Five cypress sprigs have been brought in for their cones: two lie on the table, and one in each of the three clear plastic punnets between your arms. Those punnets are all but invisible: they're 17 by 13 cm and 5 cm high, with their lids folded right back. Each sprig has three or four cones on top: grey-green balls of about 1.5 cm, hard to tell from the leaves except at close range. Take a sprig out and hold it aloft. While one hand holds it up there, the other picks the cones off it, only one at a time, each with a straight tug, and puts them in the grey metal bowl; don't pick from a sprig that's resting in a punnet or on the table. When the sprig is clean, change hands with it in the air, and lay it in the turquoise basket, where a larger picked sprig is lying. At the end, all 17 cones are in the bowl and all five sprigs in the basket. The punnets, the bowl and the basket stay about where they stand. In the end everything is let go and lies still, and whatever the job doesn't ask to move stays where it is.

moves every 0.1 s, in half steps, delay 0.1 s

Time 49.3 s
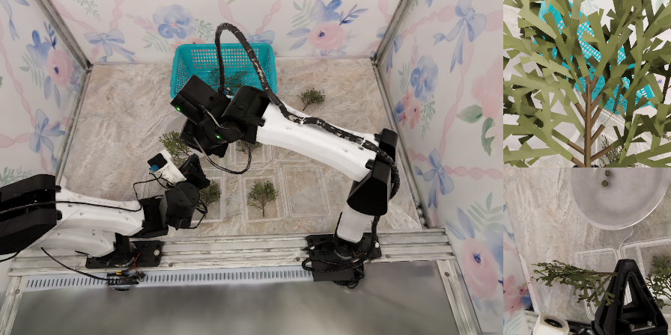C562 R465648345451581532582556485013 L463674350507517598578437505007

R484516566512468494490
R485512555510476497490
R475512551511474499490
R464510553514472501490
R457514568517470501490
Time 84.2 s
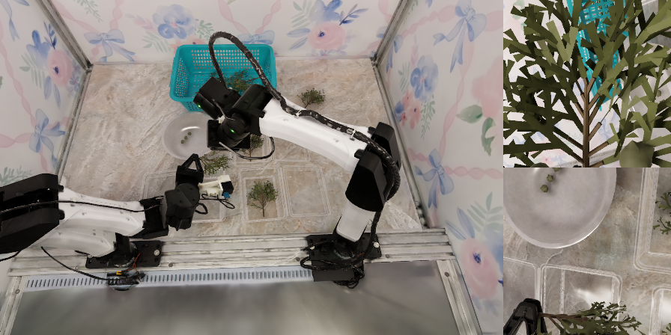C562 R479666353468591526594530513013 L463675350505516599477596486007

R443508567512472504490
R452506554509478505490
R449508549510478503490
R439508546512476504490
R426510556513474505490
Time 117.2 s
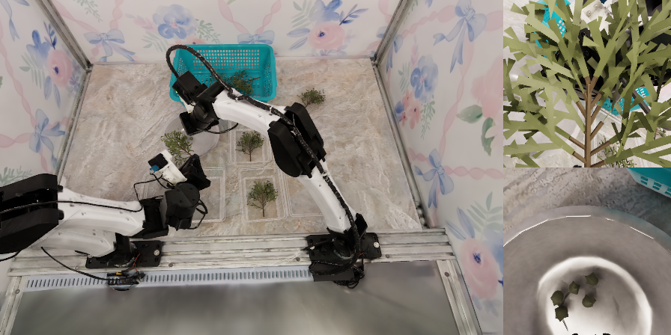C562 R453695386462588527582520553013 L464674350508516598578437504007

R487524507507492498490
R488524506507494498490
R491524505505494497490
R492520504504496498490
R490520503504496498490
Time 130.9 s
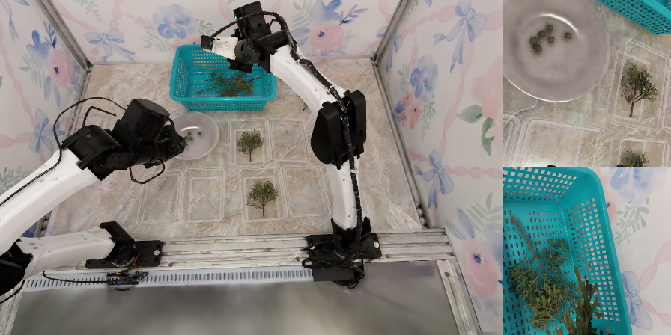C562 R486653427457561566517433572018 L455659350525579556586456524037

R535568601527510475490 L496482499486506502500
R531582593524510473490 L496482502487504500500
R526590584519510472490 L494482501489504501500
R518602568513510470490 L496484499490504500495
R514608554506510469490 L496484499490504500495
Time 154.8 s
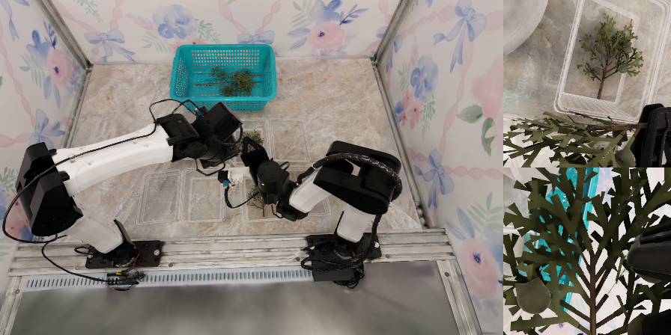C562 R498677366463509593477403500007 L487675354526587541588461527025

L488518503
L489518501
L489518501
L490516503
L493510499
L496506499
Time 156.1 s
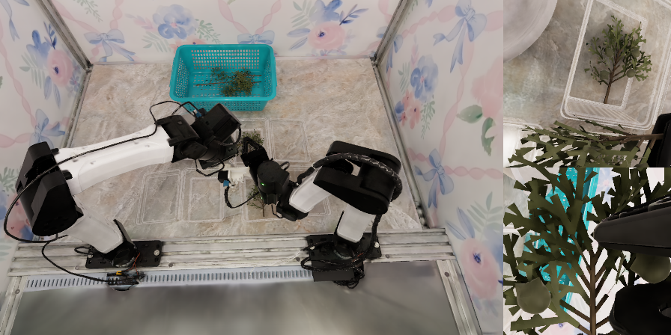C562 R498677366463509593477403500007 L486677355525588541588461529021

L497490495498502499482
L497492495498502499488
L497492495498502499488
L497492495498502499488
L498478470
L501466447
L504452424
R503504502 L506446408
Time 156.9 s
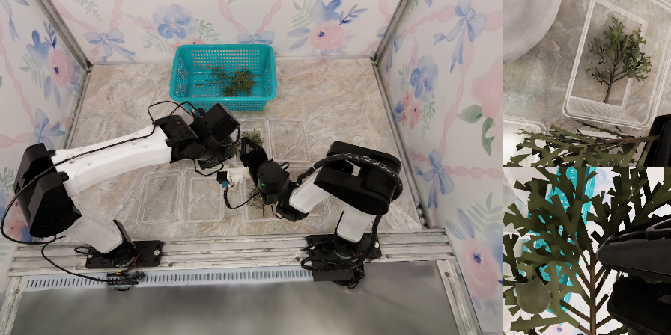C562 R496675365460507591479402498007 L485676353524587543587462529013

R511514509498506493495 L513442393495504496490
R513520510496506492495 L515440397494502495490
R508510506 L506448411494498498490
R500510500 L497460439498492499490
R495510496 L492466458500492500490
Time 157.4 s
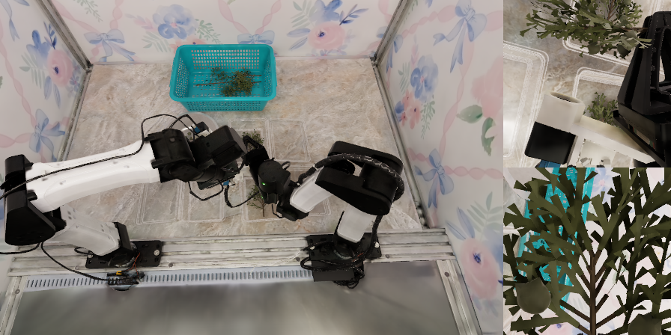C562 R498676366463507593478402499007 L488667333526588539589462526013

R495510496 L483472505504494501490
R494508498 L480474542506500502490
R494506498 L474476571508504503490
R495502496 L473476583508512503490
R497500498 L483478580508518503490
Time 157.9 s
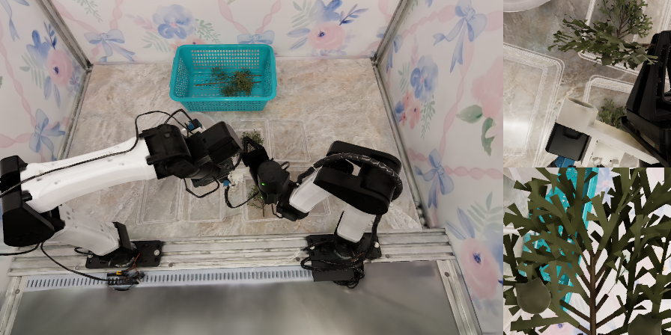C562 R498677366463508593477403500007 L483666338522589540589465529013

L487486579508524503490
L491490579508526503490
L491494579506526505490
L485500577506528505490
L480502574509528505490
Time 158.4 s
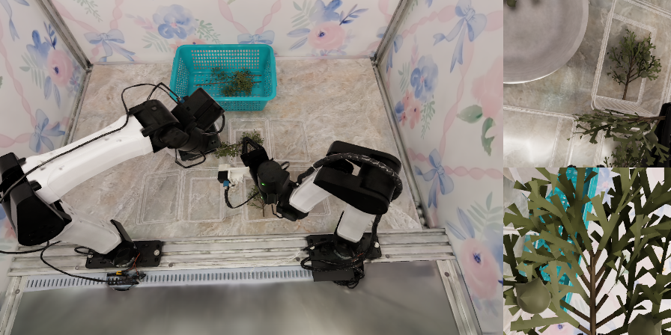C562 R498677366462509592477403500007 L474666354519590540592470524013

L474506571509528505490
L468516564509528505490
L461530556508528506490
L457540548505526507490
L458544544508526506490
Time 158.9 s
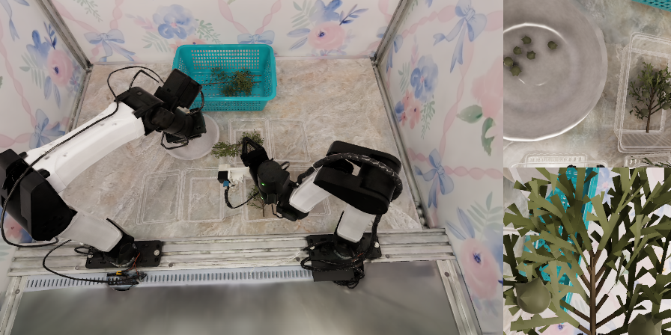C562 R498677366462509592477403500007 L463670367518590540596474514013

L463546544509528505490
L465552544509528505490
L477558546511528506490
L490566548512526504490
L501566544512524504490
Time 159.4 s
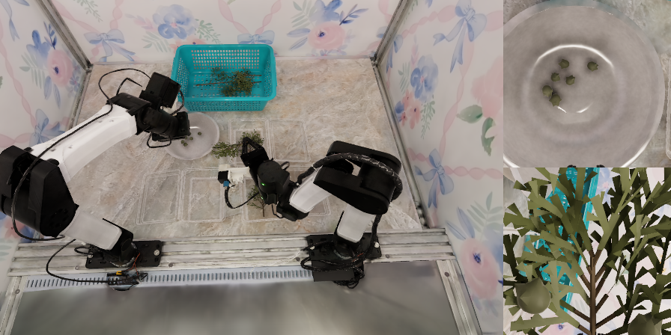C562 R498677366462509592477403500007 L451681373516591539598480505013

L512560540513522503490
L519548538514520501490
L521538534513516500490
L519528530511512499490
L517524526510510497490
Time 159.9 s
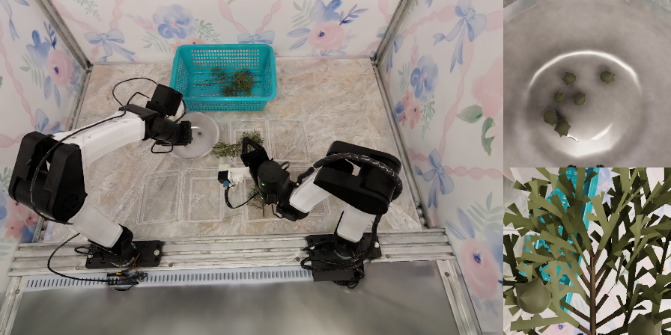C562 R498677366462509592477403500007 L451694377516591539599485495013

L516522522510508497490
L515522520507508498490
L514520518506508499490
L515518517506506499490
L512512514506506499490
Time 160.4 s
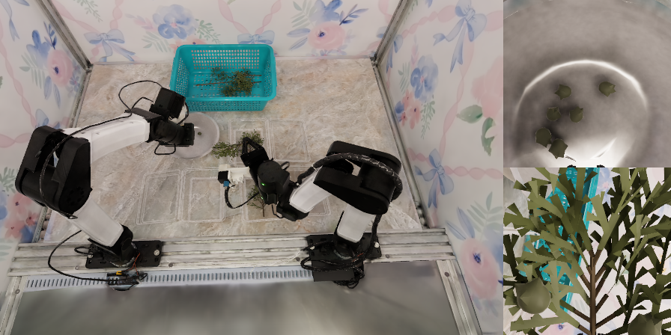C562 R498677366462509592477403500007 L451698379517590540599486491013

L511514511504506498490
L513516513504506498490
L513516510504506498490
L511512509504504498490
L509506507
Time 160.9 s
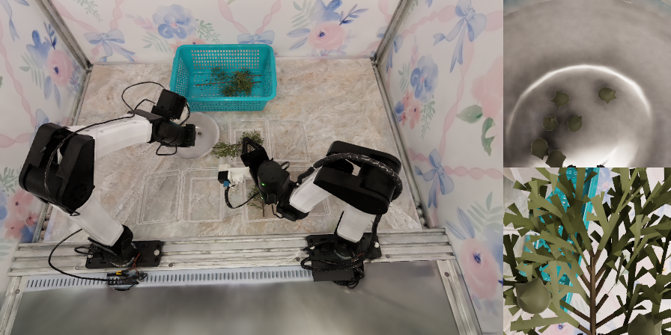C562 R498677366462509592477403500007 L452700380517590541599486490013

L511504509
L509504507
L511504506
L509504505
L508504503
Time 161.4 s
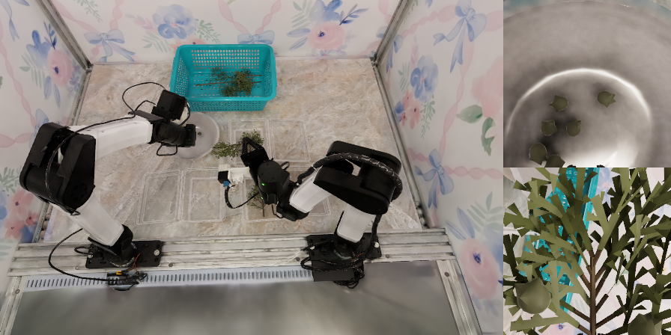C562 R498677366462509592477403500007 L452701381517589542598486490013

L504502501
L504500498
hold
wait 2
L500500500500500500514
L500500500500500500512
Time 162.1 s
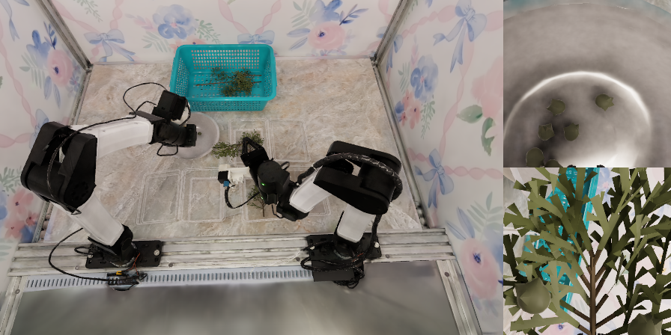C562 R498677366462509592477403500007 L453701381518589542598485489014

L500500500500500500510
hold
hold
hold
L498482499500498497500
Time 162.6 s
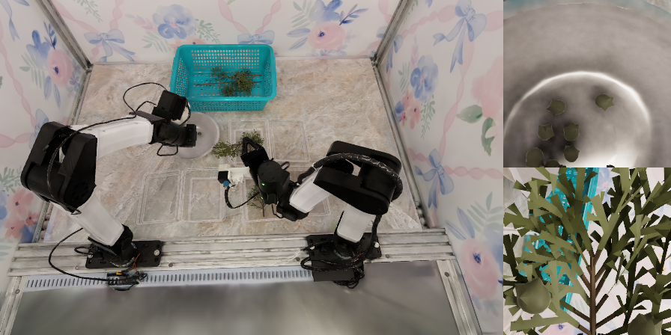C562 R498677366462509592477403500007 L453701381518589542598485489025

L498466496498496496500
L497424490496490489500
L499382489498484483500
L513344487500478477500
L522338479498474473500
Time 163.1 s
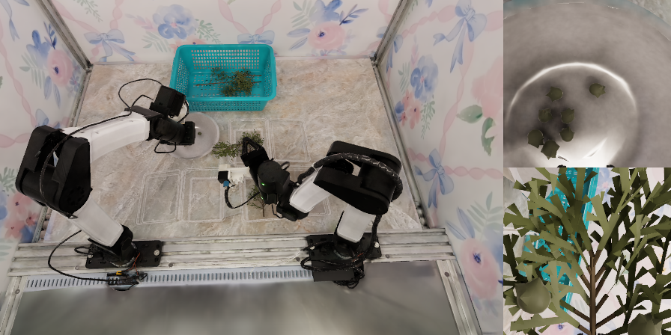C562 R498677366462509592477403500007 L454690380521588542598480493025

L547368456491472473500
L569398437484472475500
L580430433483474476500
L573444443485472480500
L559450454491470483500
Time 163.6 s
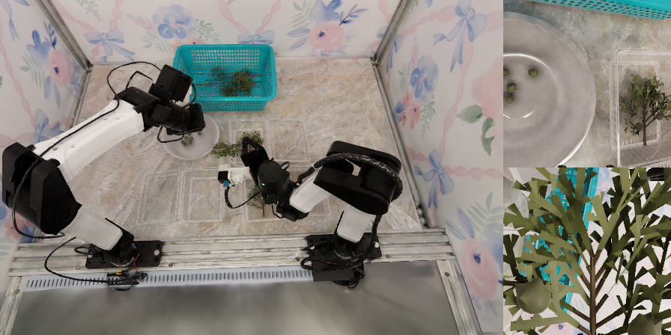C562 R498677366462509592477403500007 L467672373530586541594466502025

L555450456494470485500
L555452456495470483500
L553452455498470483500
L542456446498470483500
L532460439498470483500
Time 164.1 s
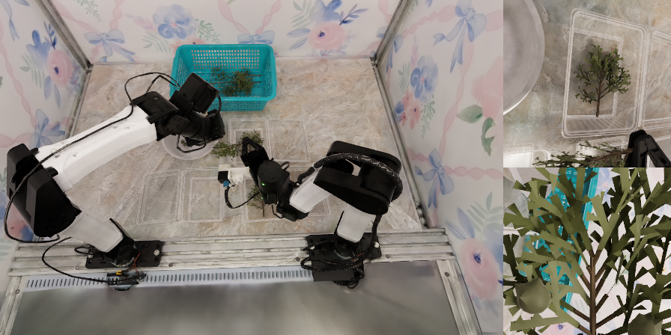C562 R498677366462509592477403500007 L482667362534586539590458514025

L519462446500472484500
L515486461501472486500
L513514477500474490500
L507524491501478493500
L510520510502484494500
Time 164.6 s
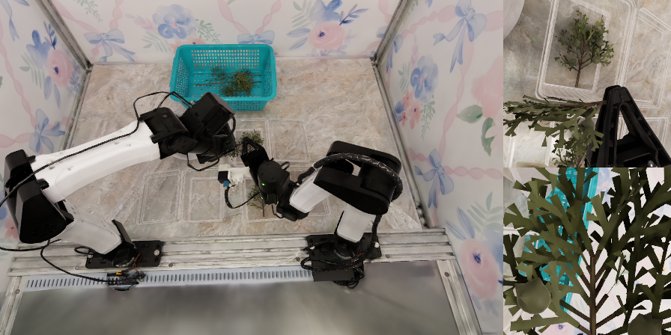C562 R498677366462509592477403500007 L489668351536584540585453524025

L510514526505486494500
L509516530505490497500
L506518525504492498500
L503516522503492500500
L500512523503492500500
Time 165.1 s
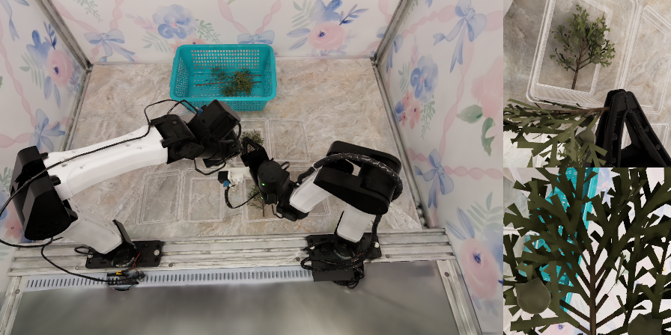C562 R498677366462509592477403500007 L491671353537583542583451526025

L500512523503494500500
L500514523503494500500
L496510518503494500500
L499508514
L499506514
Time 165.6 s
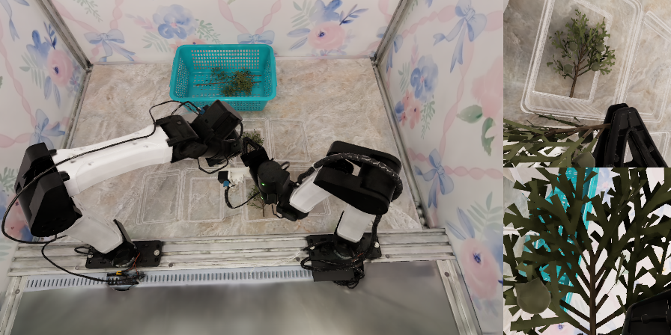C562 R498677366462509592477403500007 L492673355537583542582450527025

L497506513
L496504512
L494504508
L494504508
L494504508
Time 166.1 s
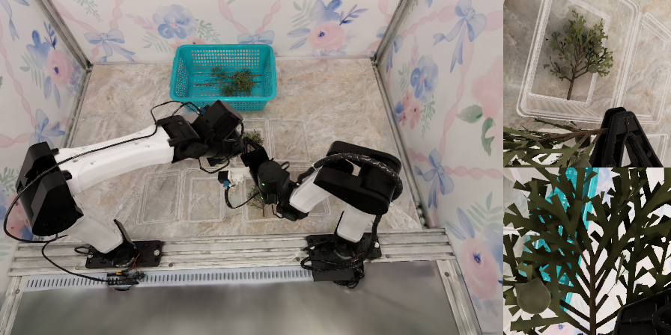C562 R498677366462509592477403500007 L493674356537582543582449527025

L494502508
L494502508
L493502505
L495502503
hold
hold
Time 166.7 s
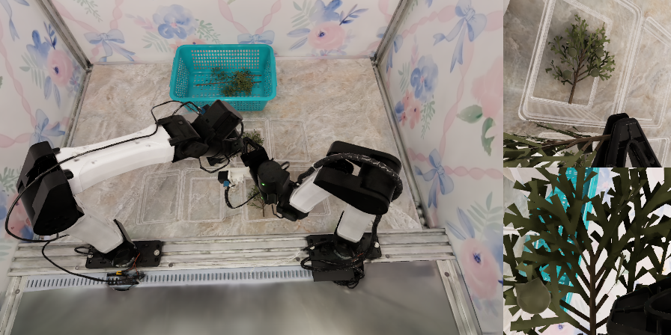C562 R498677366462509592477403500007 L492674357536582544582450527025

hold
hold
hold
L500500500500500500476
L501498498500500500476
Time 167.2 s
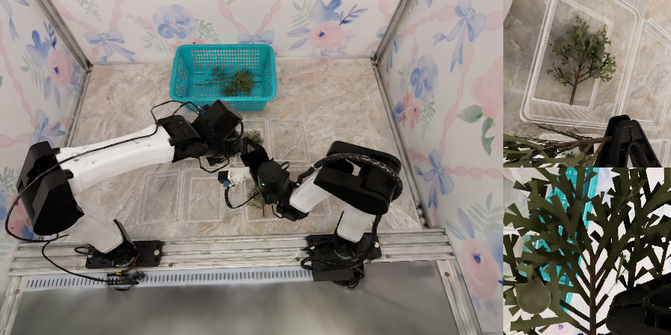C562 R498677366462509592477403500007 L492674357536582544582450528019

L501488483500500500488
L499478466500500500488
L497464442500500500488
L496448421
R503502502 L498444412
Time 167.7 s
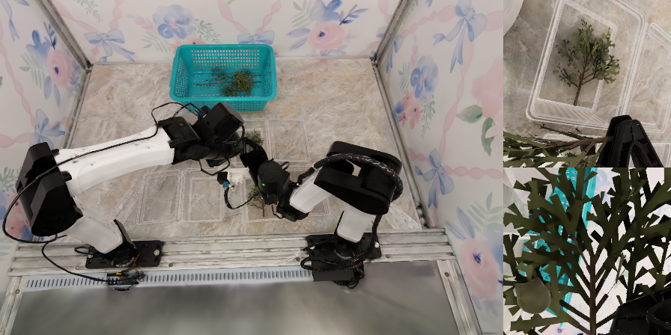C562 R496676365460507591479402498007 L491673356532582547582451529013

R511514509498508493495 L503440398494508495490
R514520511496510492495 L501438399494506495490
R506516505498504493495 L495448432495500496490
R499512502 L492450448
R497508500 L490450454
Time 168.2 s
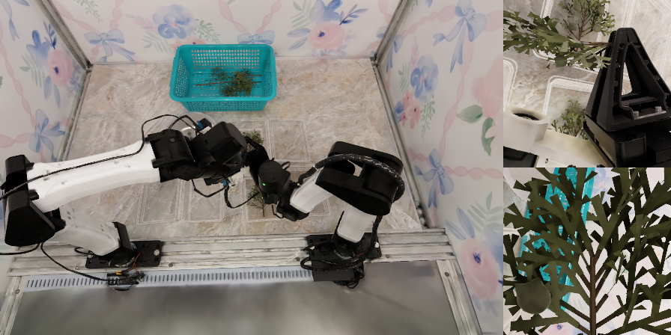C562 R498676366462508592478402499007 L493666339535583543583451526013

R496506499 L490452461
L492454468
L484464508503500500490
R496496499 L478474538503504502490
R496494499 L475478564505510504490
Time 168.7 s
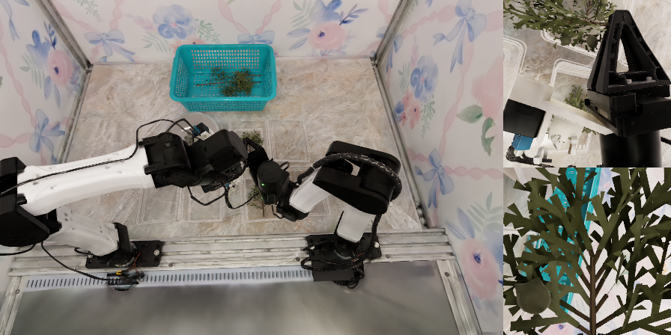C562 R498677366462509592476403500007 L491663335533584544583452528013

R497494500 L476482576505516507490
R497494500 L486484576504522508490
R496494499 L492488575505526509490
R497494500 L490492574505528509490
R498496499 L487494571507530508490
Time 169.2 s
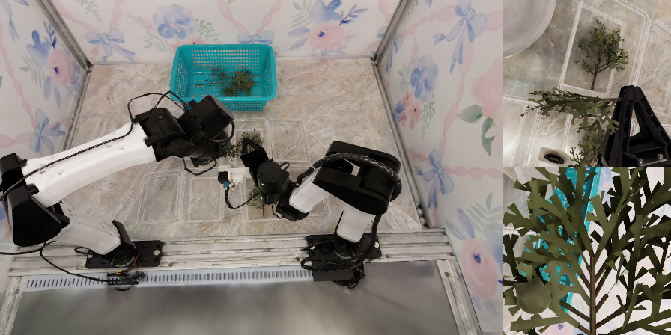C562 R498677366462509592476403500007 L483664352527586544587459527013

R498496499 L479496565507530508490
L473500563508530506490
L469504559508530506490
L462514549507530508490
L455526538505530509490
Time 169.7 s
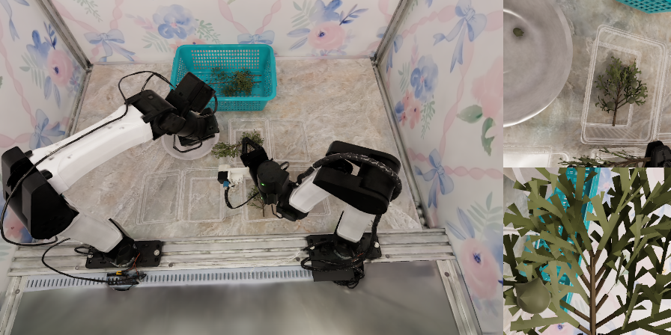C562 R497677366462509592476403500007 L473666366525587543592465518013

L451536527504528511490
L450542525507528511490
L455542525508528509490
L459538526509528507490
R500498500491502521495 L474542530512528507490
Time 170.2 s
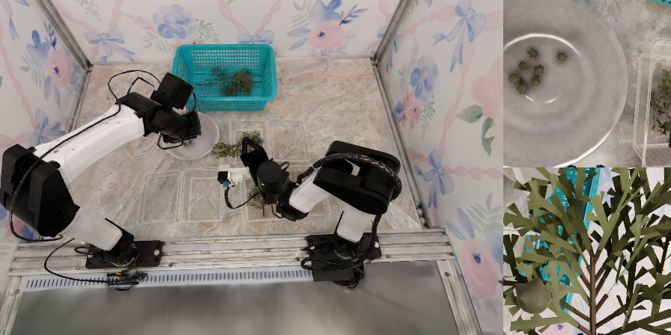C562 R497677366462509592476403500007 L459678371520590539596475510013

R500498500484504540495 L487550533512528507490
R500498500479504552495 L499556530512528507490
R500498500472506572495 L509556530511524506490
R500498500467506581495 L516546528510520503490
R500498500467506584495 L522534527512518501490
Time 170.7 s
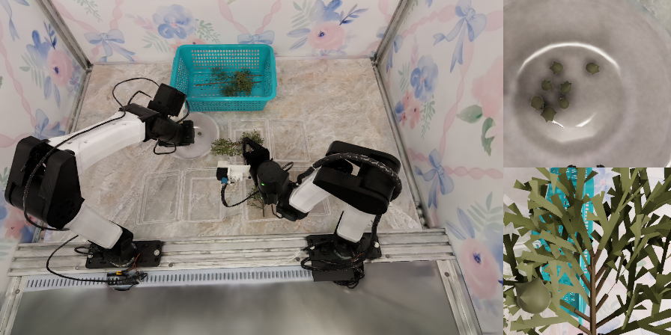C562 R497677366462509592500400510007 L454691374517590539598482499013

R500498500472506572495 L520522523510514500490
R500498500472506572495 L518516519510512500490
R500498500472506572495 L516514518508512499490
R500498500473506567495 L515514514507510501490
R500498500475504564495 L514514511504510501490
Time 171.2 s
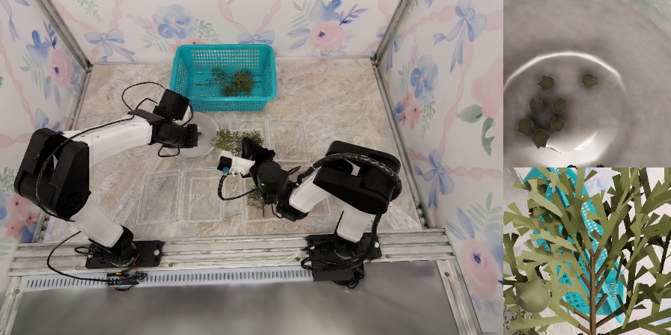C562 R497677366462508592541412525007 L455697377518590541598484493013

R502498501476504560495 L514514511504508501490
R502498501483504545495 L513508510504508501490
R500498500472506572495 L512510507504508501490
R500498500458508602495 L511510506504508501490
R500498500447510629495 L511508506504506501490
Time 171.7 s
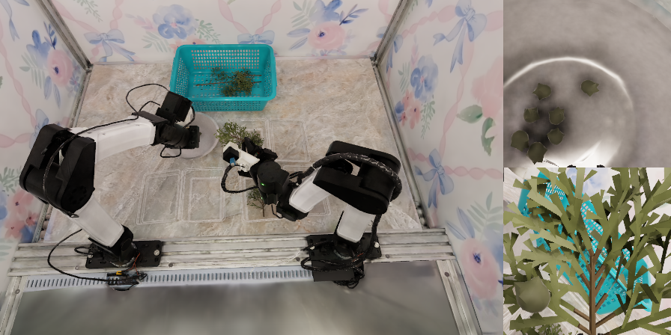C562 R497677366462508592569436534007 L455700378517589541598485491013

R500498500443510644495 L511504506503506500490
R498498499440512651495 L511500506503506500490
R500498500438512654495 L510498503503506500490
R500500500444510639495 L510496503503506500490
R502500501449510623495 L510496503503506500490
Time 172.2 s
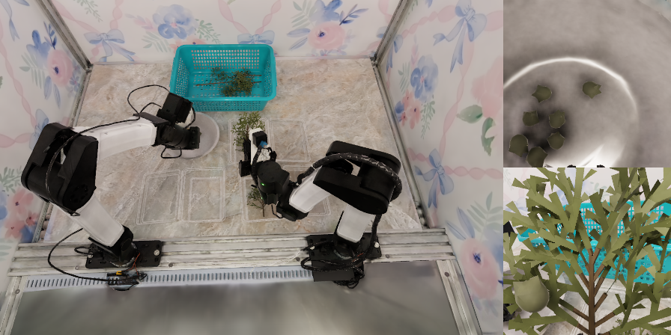C562 R496676365463508592591520535007 L455701379517589541599486491013

R500500500465506584495 L508498503
R500500500478504551495 L509498502
R500500500489502527495 L507498501
R500502500493500512495 L507498501
R500502500496500505495 L504498501
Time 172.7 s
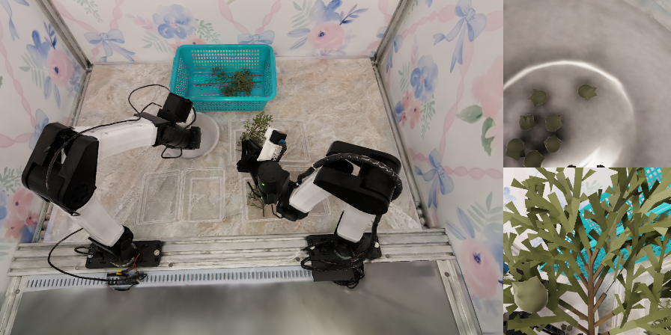C562 R496676365463507593574562525007 L456701379518589542598486489013

hold
hold
hold
R500504500
R500504500
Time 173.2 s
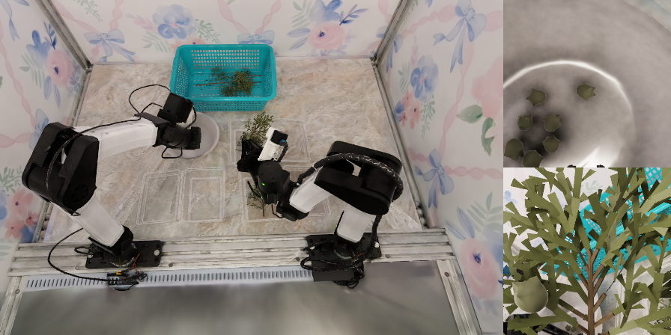C562 R496676365463507593573564524007 L456701379518589542598486488013

hold
hold
hold
hold
hold
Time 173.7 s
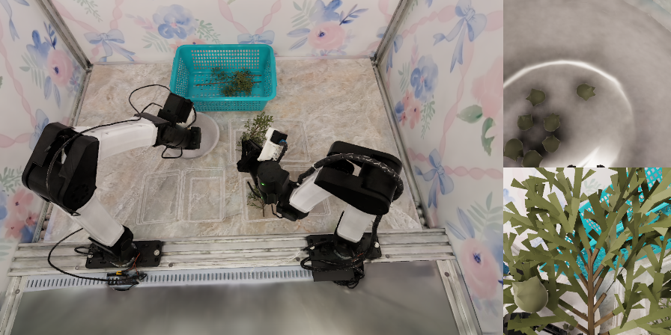C562 R496676365463508593573564524007 L456701379518589542598486488013

hold
hold
hold
L500498503501498498514
L499498502501498498512
L499498502501500498510
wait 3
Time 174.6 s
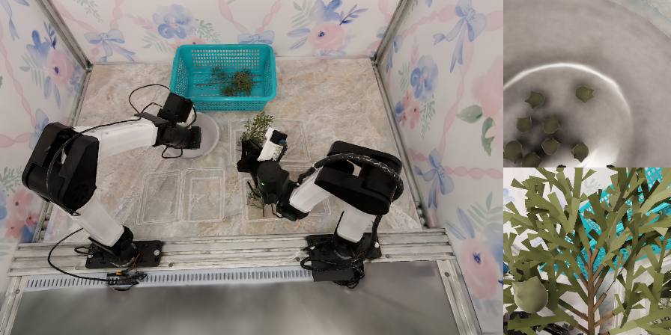C562 R496676365463508593574563524007 L456701379518589542598486488025

L498482496498496496500
L498462493496492492500
L497418490495486483500
L495374486496478476500
L500346480493472469500
L504342472490468467500
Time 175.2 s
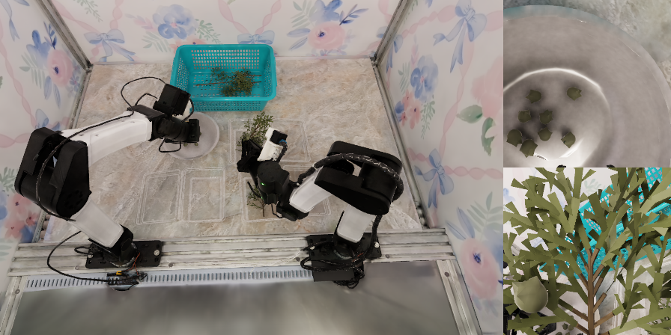C562 R496676365463508593574563524007 L458689380523587544597478494025

L530370458482466465500
L554394448477464464500
L569432445475468470500
L576454448478472473500
L569468457480472477500
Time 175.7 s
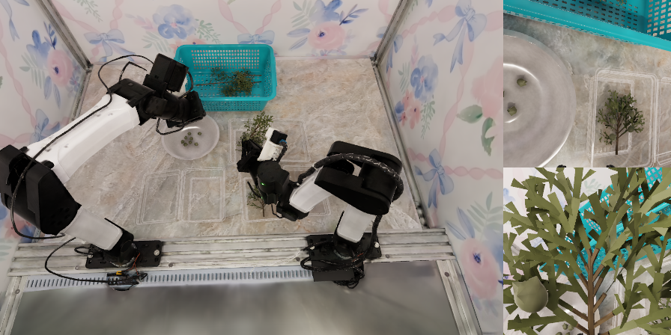C562 R496676365463508593574563524007 L469663377535582546589456511025

L544484473484476485500
L543486478487476487500
L548488477490474487500
L559482473490472484500
L547484479491478488500
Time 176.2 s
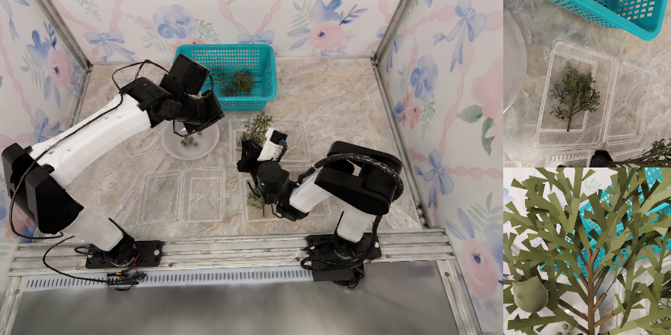C562 R496676365463508593574563524007 L482658370541580544581446523025

L539484472493476487500
L537488463493474487500
L539486454493472487500
L547498453495474483500
L542508462496472482500
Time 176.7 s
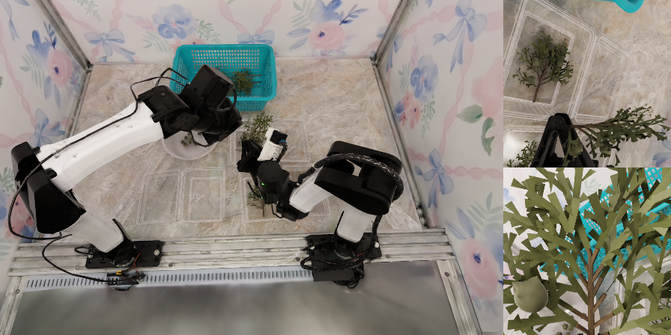C562 R496676365463508593574563524007 L495655362544578544573440533025

L525512481498474486500
L512524504499480492500
L506526522501484496500
L505532529503488500500
L502538527500492503500
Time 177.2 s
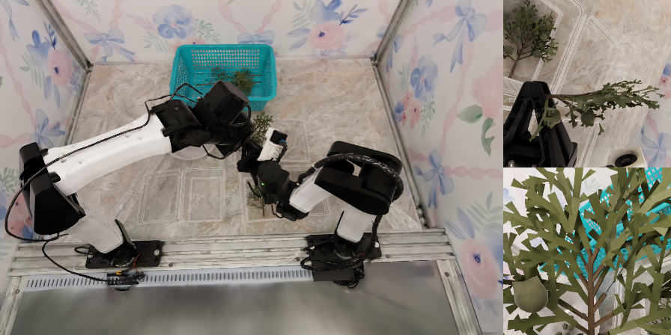C562 R496676365463508593574563524007 L502656358547575547565435539025

L499538524499492504500
L496532522499494504500
L497530520500494503500
L496530518501496506500
L495528516501496506500
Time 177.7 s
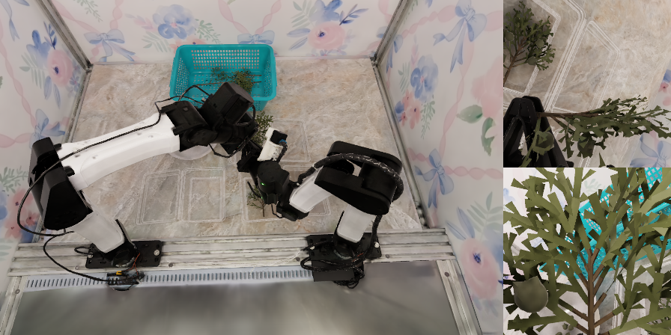C562 R496676365463508593574563524007 L504660361547575548564434541025

L495530513501496506500
L493528515501496506500
L492526514501496506500
L489524511501496506500
L488522509499496507500
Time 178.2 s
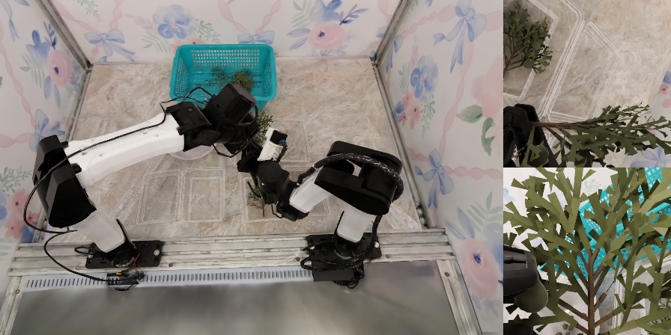C562 R496676365463508593574563524007 L505662362547574548563434541025

L488520506499498507500
L488520506499498507500
L488518506499498507500
L486518505499498507500
L490514503
L492508501
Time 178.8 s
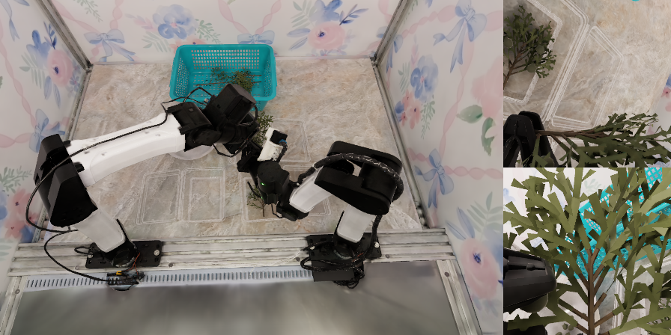C562 R496676365463508592573563524007 L504664363545575548564435541025

L496504499
L497504500
L497504500
L497502500498500499494
L498500503498500499494
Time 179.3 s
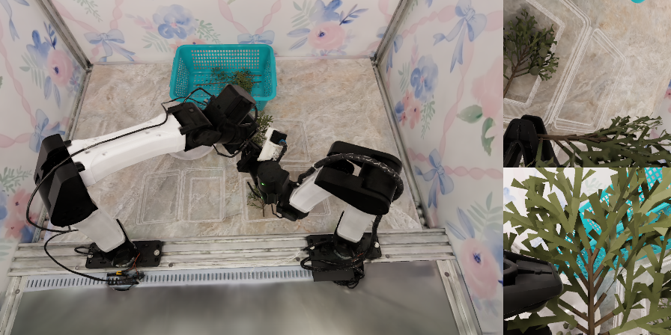C562 R496676365462508592573563524007 L504664363544575548565436541023

L498500503498500499478
L497502500498500499481
L497504498497500500488
L497504498497500500488
L497502498497500500488
L500490474
L501476450
L502464426
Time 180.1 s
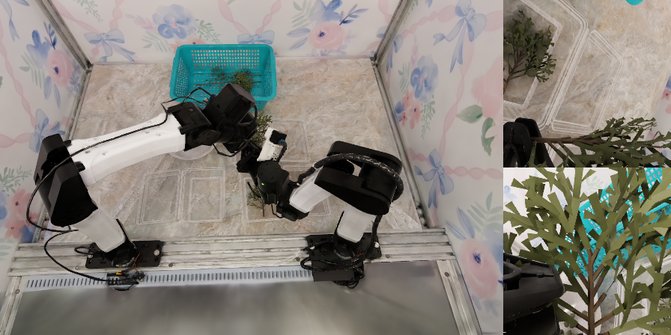C562 R496676365462508592573563525007 L504664364544575550564435541013

L503450406
R506502505 L506438388495504496490
R511512509497506498495 L511434372491508495490
R506514505 L507426394495502493490
R498512499 L503436428496496492490
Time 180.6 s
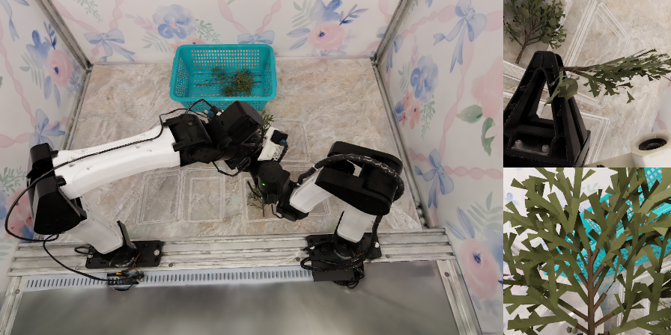C562 R496675365463506593573564524007 L505659348543576548567437540013

R496512499 L497448452498494493490
R494510498 L480458500502496497490
R494510498 L468460538506502499490
R494510498 L461462566507506501490
R494508498 L460464573508514503490
